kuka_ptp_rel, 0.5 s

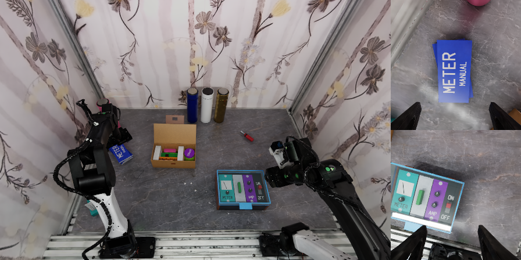R joints 13 56 63 -72 0 -1, 203 -252 210, 39 10 -91, 25 -97 0, 68. L joints 13 113 94 -58 -5 -25, 415 417 103, 19 15 -97, 61 -79 0, 87. Camera -116 62 882, 62 -2 -78, -1 -100 1

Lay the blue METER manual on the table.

R: GRIP(67.8)
L: PTP_REL {A1 0.81, A2 2.87, A3 -1.01, A4 4.06, A5 0.10, A6 0.75}
L: GRIP(85.7)
